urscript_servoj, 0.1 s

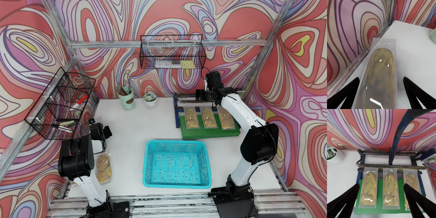R joints 8 98 91 -39 8 8, 474 -269 248, 71 -6 -70, -9 -100 0, 92. L joints 7 106 43 29 -13 -8, 441 399 48, 76 33 -57, 39 -92 0, 92. Camera -142 52 880, 65 -8 -75, -13 -99 -1
servoj([0.1363, 1.7034, 1.5960, -0.6841, 0.1415, 0.1456]) # right
rq_move(1) # right
servoj([0.1238, 1.8506, 0.7432, 0.5030, -0.2237, -0.1400]) # left
rq_move(0) # left

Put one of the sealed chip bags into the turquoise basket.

servoj([0.1765, 1.7560, 1.6124, -0.7693, 0.1618, 0.2170]) # right
rq_move(0) # right
